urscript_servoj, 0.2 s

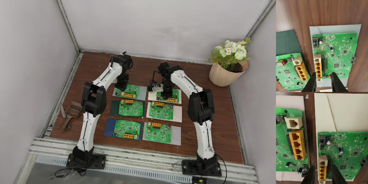R joints 24 131 113 -69 1 -62, 406 -122 50, -1 -1 -100, 100 -6 -1, 28. L joints -21 133 121 -76 0 -102, 436 150 75, 4 -1 -100, 99 -14 4, 28. Camera -149 36 959, 54 2 -84, 5 -100 2
servoj([0.4167, 2.2857, 1.9731, -1.2096, 0.0187, -1.0870]) # right
rq_move(176) # right
servoj([-0.3600, 2.3147, 2.1098, -1.3217, -0.0080, -1.7829]) # left
rq_move(177) # left

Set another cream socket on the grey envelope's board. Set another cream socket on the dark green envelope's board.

servoj([0.3815, 2.2731, 2.0946, -1.3428, 0.0404, -1.1691]) # right
rq_move(175) # right
servoj([-0.3497, 2.3376, 2.2372, -1.3886, -0.0598, -1.5864]) # left
rq_move(176) # left
